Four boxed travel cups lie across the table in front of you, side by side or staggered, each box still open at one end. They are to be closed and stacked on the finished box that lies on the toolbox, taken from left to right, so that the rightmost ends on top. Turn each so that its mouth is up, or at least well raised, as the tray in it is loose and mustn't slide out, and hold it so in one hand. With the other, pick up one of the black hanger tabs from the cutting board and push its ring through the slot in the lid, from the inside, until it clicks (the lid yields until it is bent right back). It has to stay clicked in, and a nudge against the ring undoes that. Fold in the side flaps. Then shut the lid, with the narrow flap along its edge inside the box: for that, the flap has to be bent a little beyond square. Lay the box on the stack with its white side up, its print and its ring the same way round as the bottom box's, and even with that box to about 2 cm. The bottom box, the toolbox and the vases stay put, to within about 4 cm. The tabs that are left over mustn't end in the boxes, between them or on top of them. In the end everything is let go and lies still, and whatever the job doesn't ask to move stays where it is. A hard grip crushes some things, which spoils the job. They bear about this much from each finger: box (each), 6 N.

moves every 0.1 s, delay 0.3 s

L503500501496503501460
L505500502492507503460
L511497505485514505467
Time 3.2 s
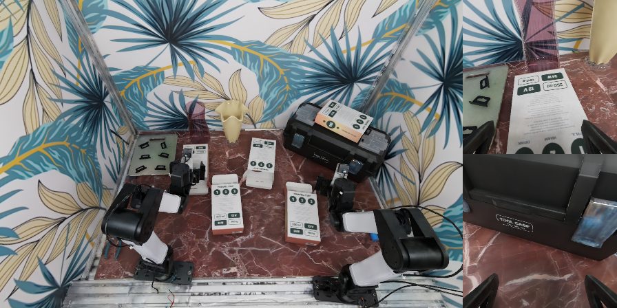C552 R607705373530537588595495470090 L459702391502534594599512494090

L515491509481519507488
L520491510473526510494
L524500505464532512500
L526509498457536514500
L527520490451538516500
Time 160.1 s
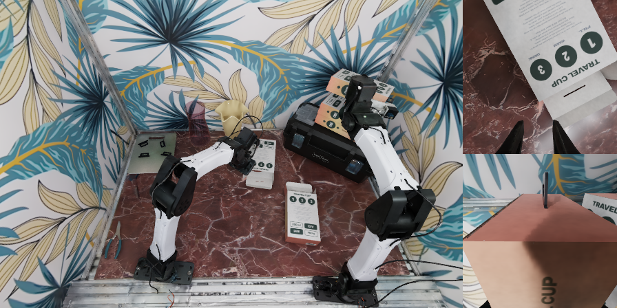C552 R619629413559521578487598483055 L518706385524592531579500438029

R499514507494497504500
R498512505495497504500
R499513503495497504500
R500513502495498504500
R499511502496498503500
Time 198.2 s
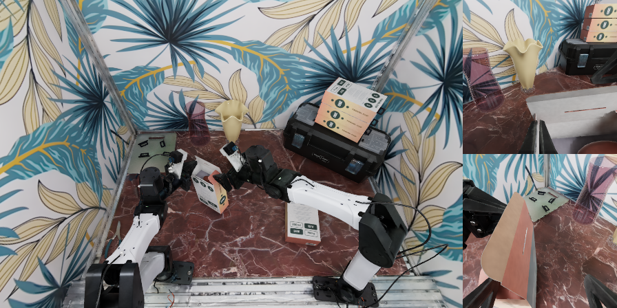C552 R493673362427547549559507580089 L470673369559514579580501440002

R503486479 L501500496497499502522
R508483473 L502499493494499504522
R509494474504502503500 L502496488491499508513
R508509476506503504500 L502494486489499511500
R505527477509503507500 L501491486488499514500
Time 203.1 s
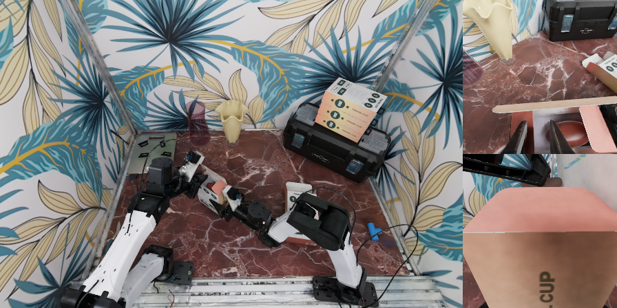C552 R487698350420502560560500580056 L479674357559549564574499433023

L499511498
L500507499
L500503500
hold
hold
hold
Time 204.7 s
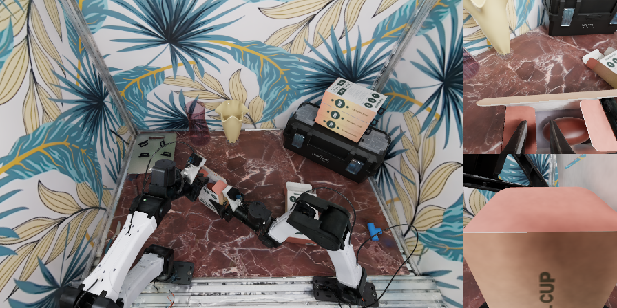C552 R487698350420502560560500580056 L480677355557552563575498434023

L509485525502495499500
L511485526504496499500
L507482520505497498500
L503479514507497497500
L489476511507497497500
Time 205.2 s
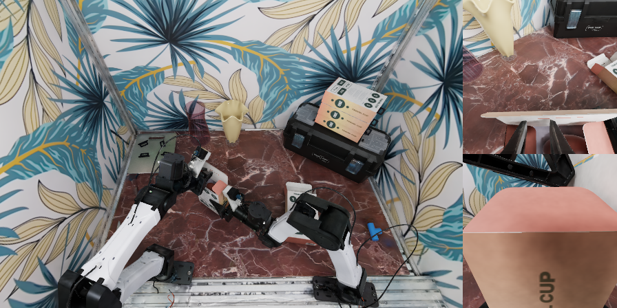C552 R487698350420502560560500580056 L483675360553555565578498437023

L477475511506498497500
L463473517506499497500
L456472521506501498500
L454476526506504499500
L456483529504506499500
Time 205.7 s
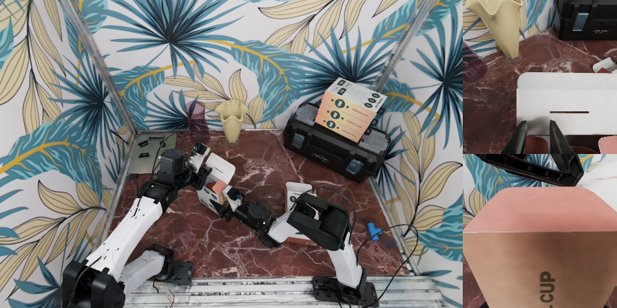C552 R487698350420502560560500580056 L480673365551553567580498441023

L458493532504505499540
L461497534505503499540
L464504538507499499531
L464506543510494499511
L463509548512491500506
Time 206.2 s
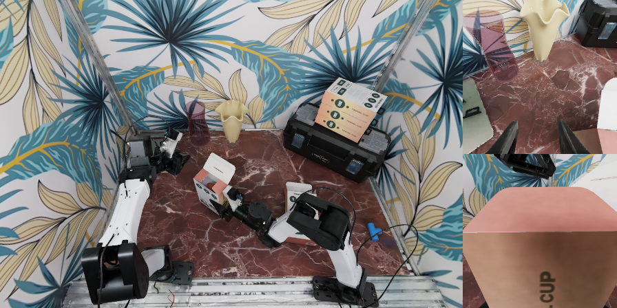C552 R487698350420502560560500580056 L458671378548552571584496446051

L460511550512488500500
L459520549510486499500
L458525547509484499500
L461527542509485500500
L464527538509486501500
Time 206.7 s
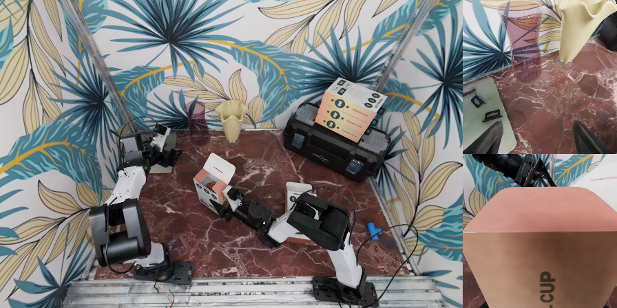C552 R487698350420502560560500580056 L444680393542548577589497454072

L467528533509487501500
L469531530509488501500
L470534527508489501500
L470536526508489501500
L473531524508490501500
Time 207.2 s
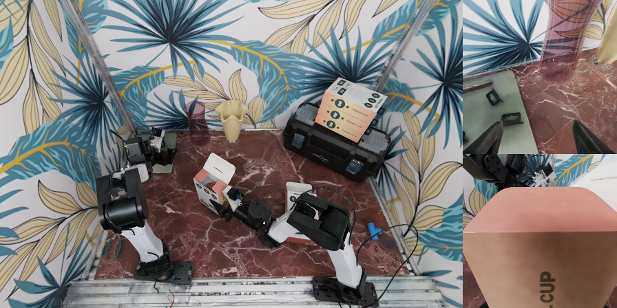C552 R487698350420502560560500580056 L434698407531546583594497467072

L475525522508491501500
L480507517508493502500
L483492514509495502500
L485483512509496502500
L487484511507497502500
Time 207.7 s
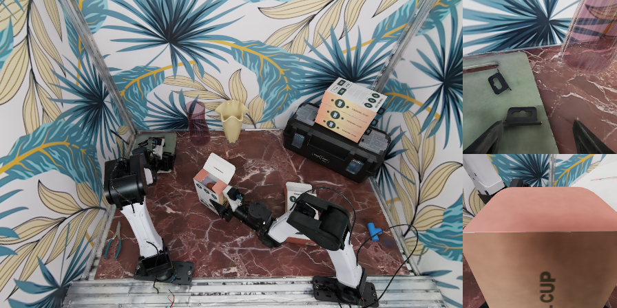C552 R487698350420502560560500580056 L428717413523545586597496476072

L488488508505497501500
L488490507504497501500
L490493506503497501500
L494497503
L498500501
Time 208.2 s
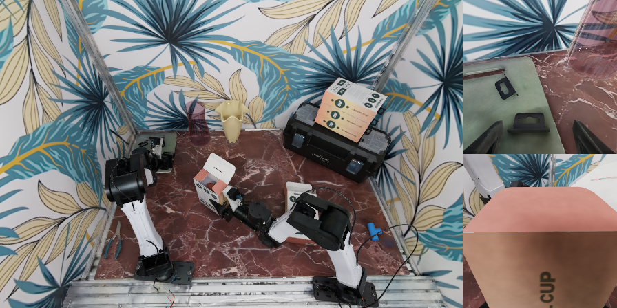C552 R487698350420502560560500580056 L426716415521541589598499478072

L500503500
L500503500
L501503499
hold
hold
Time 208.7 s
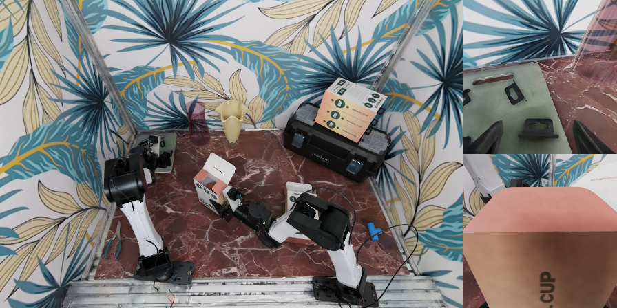C552 R487698350420502560560500580056 L424714417518539590598500480072

hold
L501508500
L501517500
L501521500
L501521500
L501514500
L501510501
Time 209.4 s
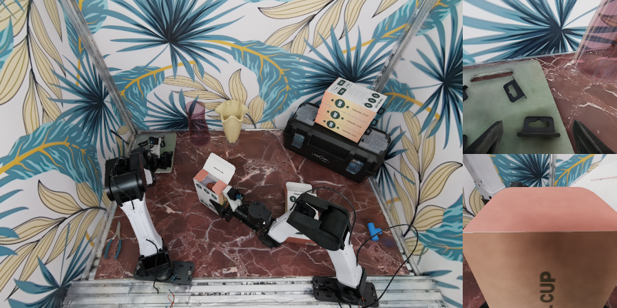C552 R487698350420502560560500580056 L424717416518540590598500480072

L501505500
L501502500
L502502499
L502503499
L502503499
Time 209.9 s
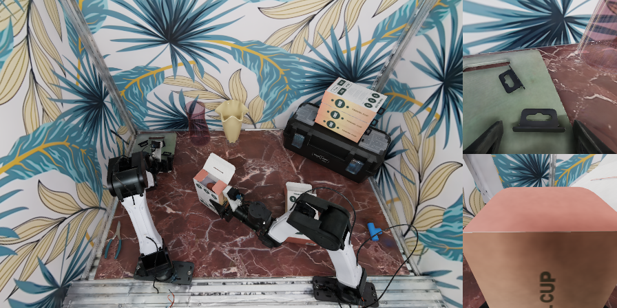C552 R487698350420502560560500580056 L423723417518539590598500480072

L502503499
L502502499
L502502498
L502502498
L502502498
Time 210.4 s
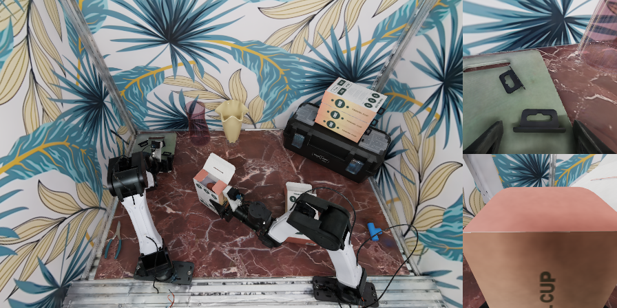C552 R487698350420502560560500580056 L423723417518539590598500480072

L502502498
L502502498
L501502498
L500502499
L500502499
L501502499
L501502499499500499472
L500502499499500499472
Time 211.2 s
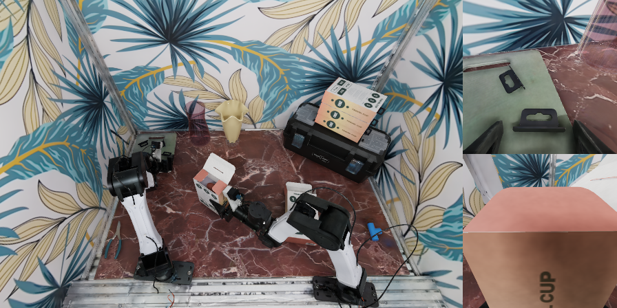C552 R487698350420502560560500580056 L423723417518539590598500480072

L500502499499500499484
L501502499499500499493
L501502499499500499493
L501502499499500499493
L500502499
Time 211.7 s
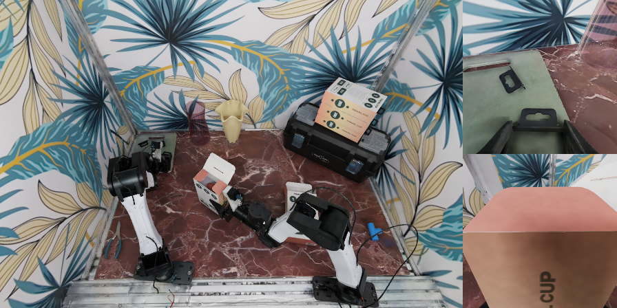C552 R487698350420502560560500580056 L423723417518538591598500481051

L501502499
L500502499
L501502499
hold
L501502499
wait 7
L499489503503500501490
L499477506506500502490
L502466501505502503490
L505455497503503503490
L511441487499505504490
L516431481496507505490
L522430473494509507490
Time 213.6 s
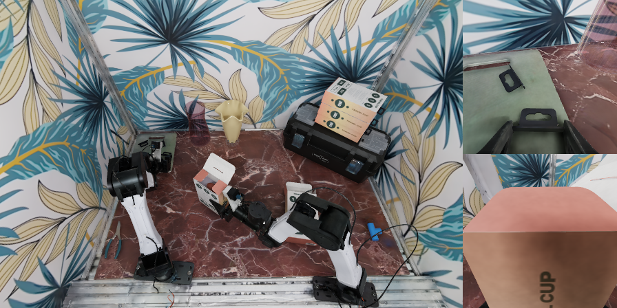C552 R487698350420502560560500580056 L424722416518540590598499481051

L528438466491511507504
L533448459487513508500
L535453454486514508490
L535448454487515509490
L535443454488516510490
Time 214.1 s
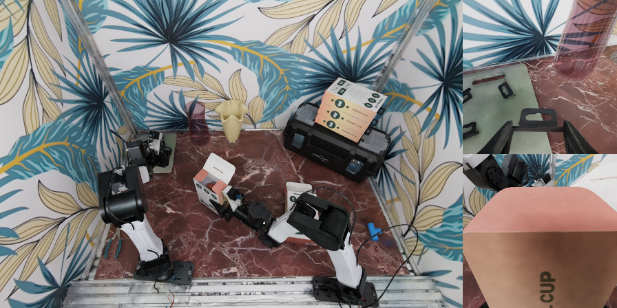C552 R487698350420502560560500580056 L431700406523549584596499474051

L534442453488516510490
L534444450488515510490
L532448447487514510490
L532449446487514510490
L532453447486512512490
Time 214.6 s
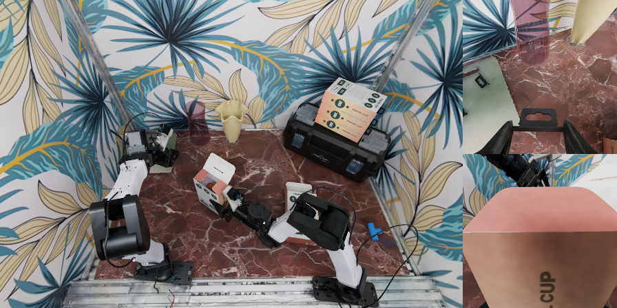C552 R487698350420502560560500580056 L445683390533566568590499457051

L533458447485511513490
L534468449484508515490
L532476452483504516490
L532488458481500517490
L532495462479497519490
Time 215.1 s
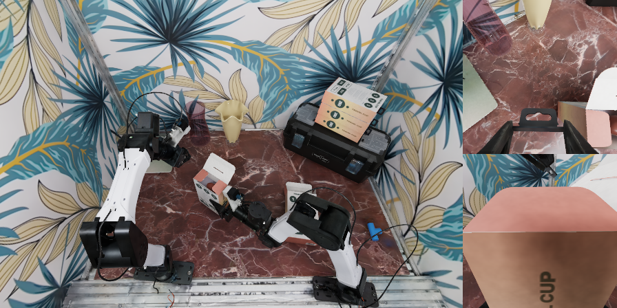C552 R487698350420502560560500580056 L462666372537581546580497441051

L527497468481495519490
L522496472485493518490
L511497482490492514490
L505498491495493510490
L503500500498494507490
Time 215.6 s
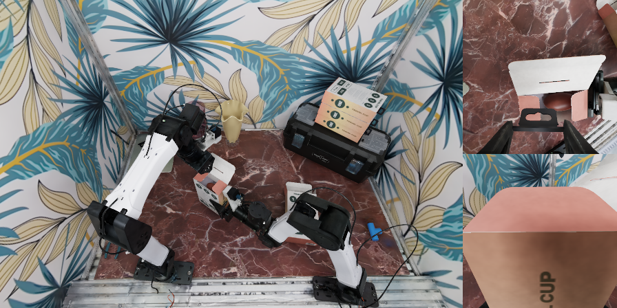C552 R487698350420502560560500580056 L481664357522596518575495434051

L505501506500496505490
L505497507503498503490
L503493506504499501490
L500488506506499499490
L499487506507500499490
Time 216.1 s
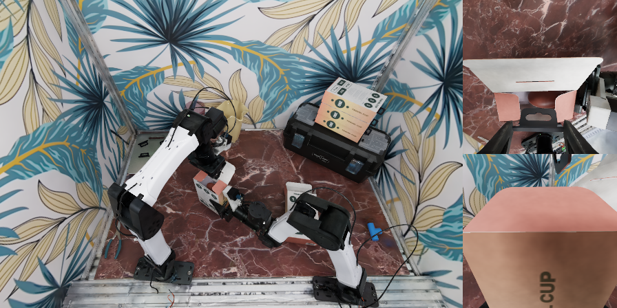C552 R487698350420502560560500580056 L486668353509599505579496439051

L499487506507500499490
L499487506507500499490
L500489505506500499490
L500491502504500499490
L500494500
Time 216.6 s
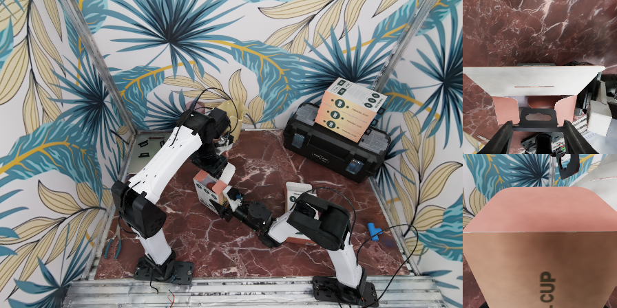C552 R487698350420502560560500580056 L487668354507600506579498439051

L499495499
L499497499
L499498499
hold
hold
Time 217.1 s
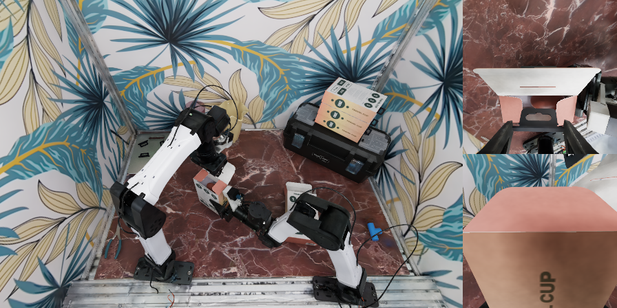C552 R487698350420502560560500580056 L486666355508599509579500439051

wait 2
L502503503
L504505506498501501490
L506507509
L508510512497500501490
L507512510497500502490
L505510507497500501490
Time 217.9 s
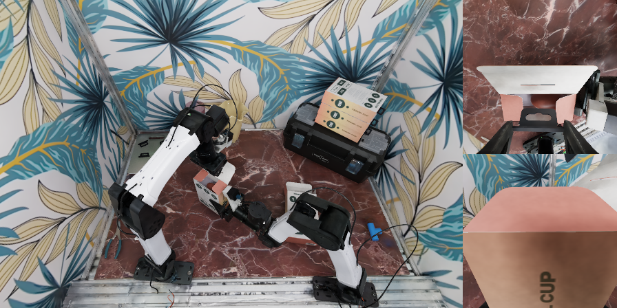C552 R487698350420502560560500580056 L487665355508599511579500439051

L503507505
L503505504
L503505504
L503505504
L503505503
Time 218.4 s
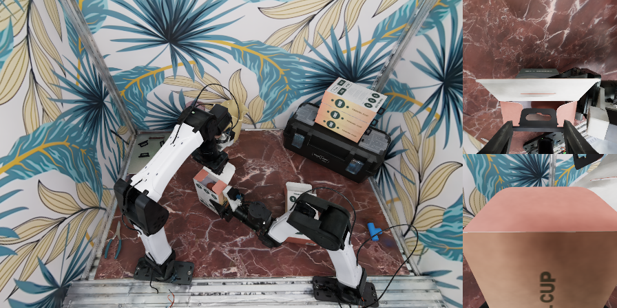C552 R487698350420502560560500580056 L488667357507599509579500439051

L502505502
L501502501
hold
hold
hold
L502502502
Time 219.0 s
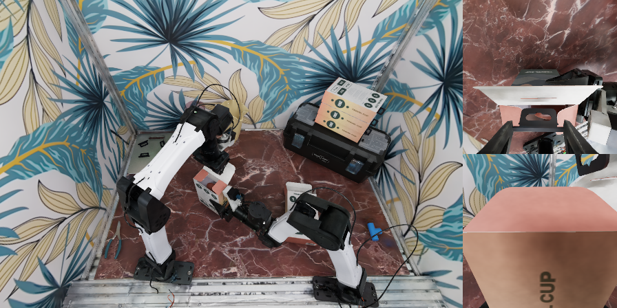C552 R487698350420502560560500580056 L488668358507599508579500439051

L504503504
L505504505499501501490
L505504507
L505502507
L504502505
L504502505
L504502505
L505503506
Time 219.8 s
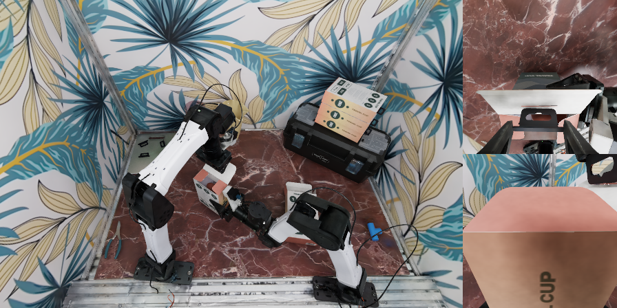C552 R487698350420502560560500580056 L490669361506600507579500439051

L505503506
L504504505499501501490
L504505504499501501490
L503507503498501501490
L503508502498501501490
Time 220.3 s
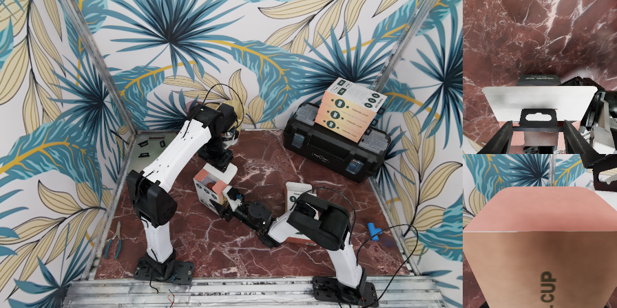C552 R487698350420502560560500580056 L491671362506600506579499439051

L502506502
L502504501
L502502501
L502501501
L502501501
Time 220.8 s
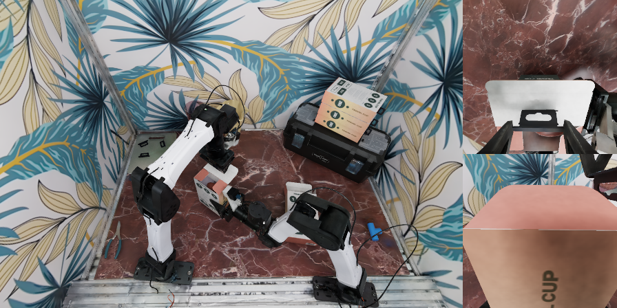C552 R487698350421503561561500580056 L492673363504600504579499439051

L502501501
L502501501
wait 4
L502502500
L502505500501500499490
L502508500
L502510499502500498490
L501504498503499498514
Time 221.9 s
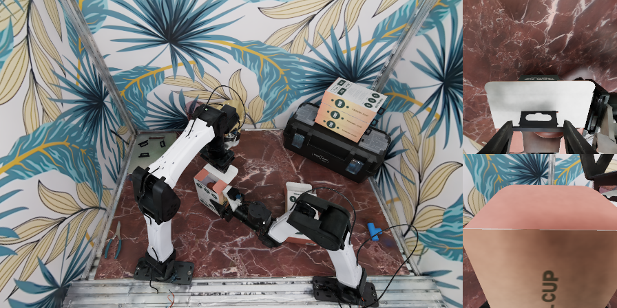C552 R487698350421503561561500580056 L492674363504600503579499439051

L499499497503499498511
L499499498502499499508
L497498496
L496497494
L495497493
